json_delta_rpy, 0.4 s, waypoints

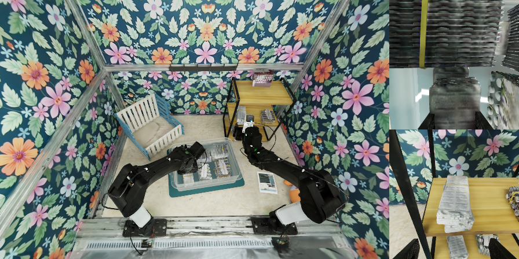R 443 -199 228, 97 -8 -22, -8 -100 2, 74. L 261 108 80, 27 1 -96, 15 -99 3, 41. Camera -120 73 885, 63 -1 -77, -1 -100 0

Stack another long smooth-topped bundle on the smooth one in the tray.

{"right": {"position": {"x": 15.8, "y": -4.3, "z": -2.1}, "rotation": {"roll": 0.9, "pitch": 0.5, "yaw": -0.8}, "grip": 0.83}, "left": {"position": {"x": 2.8, "y": 6.7, "z": -14.6}, "rotation": {"roll": 1.6, "pitch": 0.0, "yaw": 0.1}, "grip": 0.33}}
